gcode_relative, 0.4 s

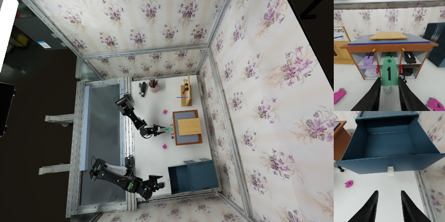R 282 -392 185, 78 0 -62, -2 -100 -4, 43. L 338 -11 128, 99 -2 -12, -2 -100 -1, 33. Camera 352 -168 1279, 3 27 -96, 99 -11 0

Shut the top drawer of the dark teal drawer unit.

T1 G91 G1 X9.9 Y-3.2 Z-7.6 A0.1 B-0.2 C-0.4 S42.5
T2 G91 G1 X0.0 Y0.0 Z0.0 A0.0 B0.0 C0.0 S22.2
